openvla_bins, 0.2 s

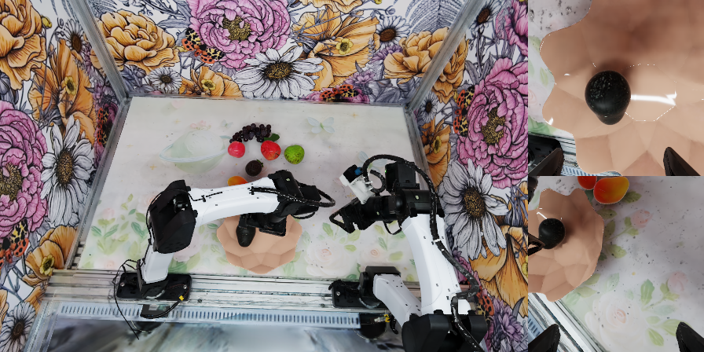R 215 94 870, -54 14 83, 75 -36 55, 90. L -19 138 913, -30 38 88, 94 26 21, 79. Camera 982, 2 -51 -86

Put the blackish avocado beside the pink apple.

128 128 128 128 128 128 248 128 128 129 128 128 128 213
